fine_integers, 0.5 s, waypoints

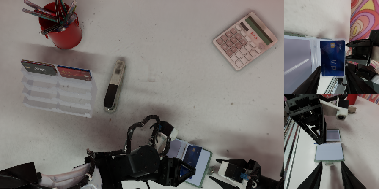R 176 -187 53, 20 81 -55, 97 -25 -2, 44. L 166 -102 46, 13 -84 -53, -8 -54 84, 55. Camera 158 -5 817, 23 6 -97, 18 -98 -1
17582,-18707,5346,-18589,-14265,-9833,4382,16551,-10199,4579,21371,-109,1853,5456

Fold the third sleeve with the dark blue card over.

17844,-17143,5077,-18421,-14557,-9767,4484,16642,-10167,4584,21372,-147,1905,4428
